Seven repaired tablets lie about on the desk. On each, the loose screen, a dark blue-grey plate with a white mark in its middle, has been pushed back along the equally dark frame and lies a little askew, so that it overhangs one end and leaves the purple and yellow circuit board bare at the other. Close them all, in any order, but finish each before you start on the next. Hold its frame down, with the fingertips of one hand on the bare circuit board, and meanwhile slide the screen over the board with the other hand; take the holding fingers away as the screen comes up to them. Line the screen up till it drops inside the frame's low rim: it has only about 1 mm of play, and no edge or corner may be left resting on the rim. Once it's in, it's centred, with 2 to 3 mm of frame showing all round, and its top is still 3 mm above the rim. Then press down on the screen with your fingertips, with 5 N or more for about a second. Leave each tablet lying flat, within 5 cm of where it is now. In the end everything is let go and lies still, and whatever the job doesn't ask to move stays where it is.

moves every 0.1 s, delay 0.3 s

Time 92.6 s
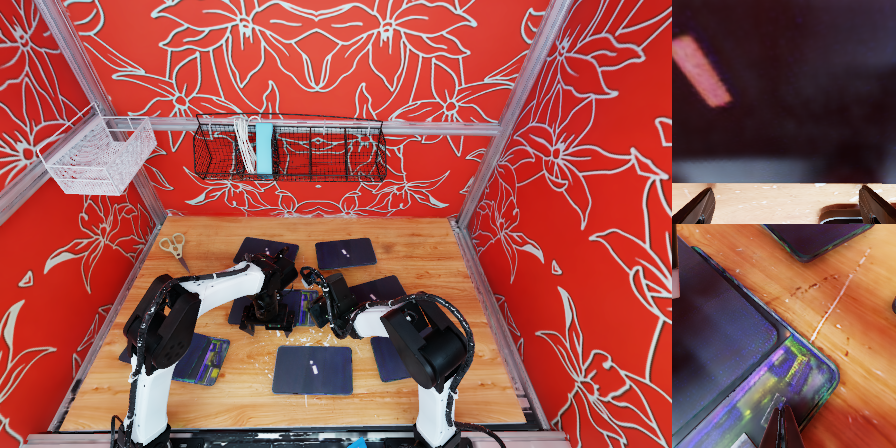C546 R488714373449568553572500569000 L459716348499599484600500497095

hold
R504507495497500498500 L500500508503500500500
R507514491495500496500 L500501514506500500500
R508516490494500495500 L500501518508499500500
R508518489494500495500 L499501522509499499500
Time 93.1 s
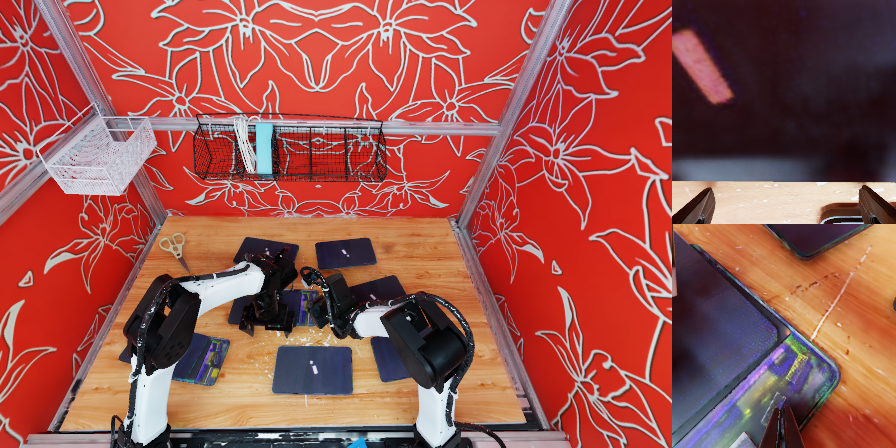C546 R488714373450569553572500569000 L459716348499599484600500497095

R510520488493500494500 L499501523509499499500
R511522487492500493500 L498501523509500500500
R512525485492500493500 L499501522509500500500
R512527484491500492500 L500500522510501500500
R512526484491500492500 L500500523510496500500
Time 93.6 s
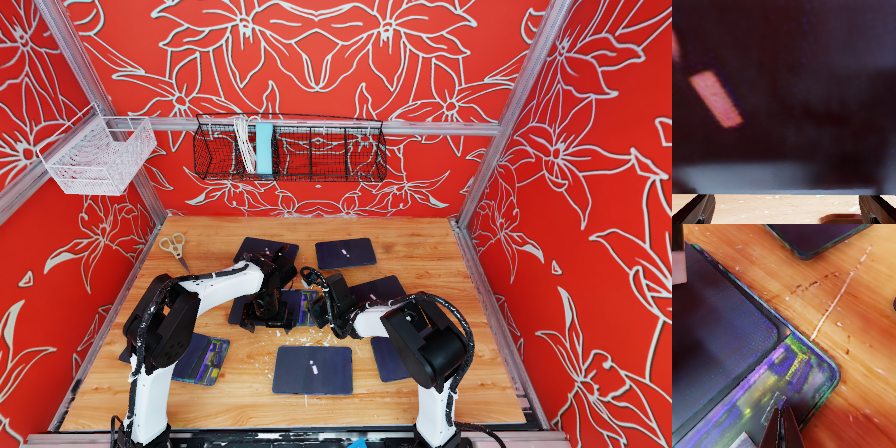C546 R488714373450569552572500569000 L459716351500599488600500497095

R512526484491500492500 L500500525511492500500
R513526485491501493500 L500500518508491500500
R513526485491501493500 L499500515506491500500
R512525486492501493500 L502498494497494500500
